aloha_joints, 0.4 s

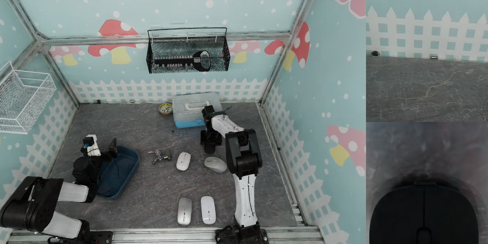R joints 12 125 94 -52 2 15, 433 -219 14, 12 -1 -99, -5 -100 0, 55. L joints -5 88 13 71 -3 -5, 373 279 142, 100 -4 -5, -3 -100 7, 93. Camera -120 -81 888, 63 0 -78, -1 -100 -1
[-0.091, 1.532, 0.228, 1.247, -0.049, -0.079, 1.00, 0.213, 2.179, 1.640, -0.911, 0.034, 0.259, 0.59]

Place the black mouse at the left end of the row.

[-0.091, 1.532, 0.228, 1.247, -0.049, -0.079, 1.00, 0.221, 2.134, 1.712, -1.031, 0.032, 0.240, 0.53]
